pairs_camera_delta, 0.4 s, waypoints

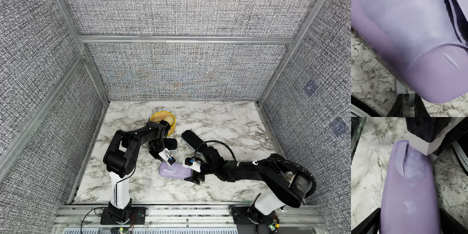R 62 288 849, -79 31 53, 13 -76 63, 80. L -74 239 918, 13 77 63, -74 50 -45, 15. Camera 877, 0 -64 -77

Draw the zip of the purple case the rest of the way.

R: position x=+2 y=+0 z=+2 rotation rx=-0.1 ry=+0.8 rz=-0.1 grip=+12 | L: position x=-6 y=-31 z=-24 rotation rx=+0.6 ry=-0.1 rz=-1.6 grip=+1
